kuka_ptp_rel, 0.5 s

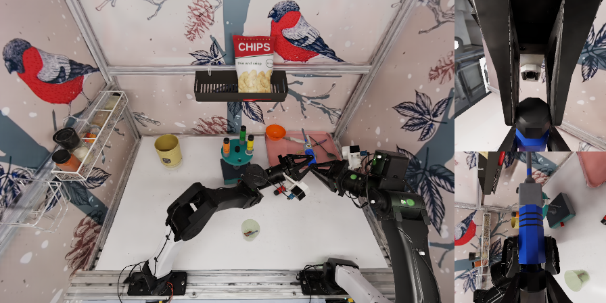R joints -8 53 70 -52 -47 46, 249 -217 351, 66 64 -40, -7 -47 -88, 23. L joints -54 123 85 69 25 68, 289 -213 345, 13 -88 46, -8 -47 -88, 26. Camera -131 57 885, 65 0 -76, 0 -100 0

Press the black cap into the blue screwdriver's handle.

R: PTP_REL {A1 0.86, A2 1.19, A3 1.05, A4 -0.52, A5 1.41, A6 -1.38}
R: GRIP(0.0)
L: PTP_REL {A1 -0.46, A2 -0.49, A3 -0.46, A4 0.57, A5 0.82, A6 0.17}
L: GRIP(0.0)
